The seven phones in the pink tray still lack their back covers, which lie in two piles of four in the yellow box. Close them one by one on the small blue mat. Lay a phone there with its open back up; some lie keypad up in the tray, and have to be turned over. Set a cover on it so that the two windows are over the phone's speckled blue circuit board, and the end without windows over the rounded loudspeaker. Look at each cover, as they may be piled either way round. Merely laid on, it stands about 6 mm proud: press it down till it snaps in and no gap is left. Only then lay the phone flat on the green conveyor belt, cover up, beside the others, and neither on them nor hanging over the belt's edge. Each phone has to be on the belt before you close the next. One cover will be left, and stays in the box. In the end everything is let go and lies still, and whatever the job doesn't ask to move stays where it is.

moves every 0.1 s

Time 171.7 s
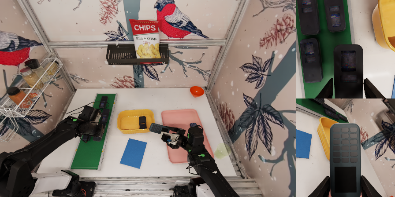C548 R519668348432530567535433565045 L425684355504591542599500490046

R470487507525480499490 L489511517499494499490
R471486505526480499490 L493512515499496499490
R471486504526480500490 L496516511499497499490
R471486503526480500490 L496518510499498499490
R472486502526480500490 L497520507498498499490
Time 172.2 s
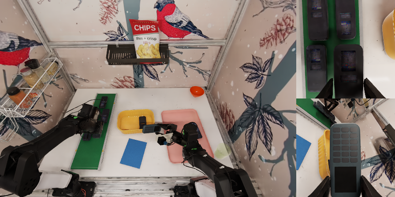C548 R509668351417518553518419555045 L421686361502590544600500496046

R473484502527480500490 L496523504497498499490
R472481503528480501490 L497524499495499499490
R472480503528480501490 L498524496494500499490
R472483502527480501490 L500522495494500500490
R473485501526481501490 L501522494494501500490
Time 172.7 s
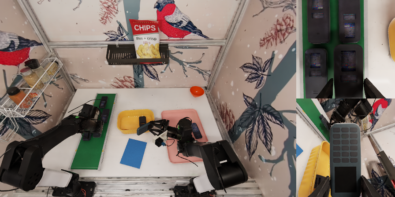C548 R498664354406506534507406534045 L420690363501590543600500498046

R475489500524482500490 L500522493494500500490
R478492499521484500490 L501521492494500500490
R482495498517486500490 L500520492494501500490
R484499498513489500490 L501519492494501500490
R486502499510491500490 L501519492494501500490
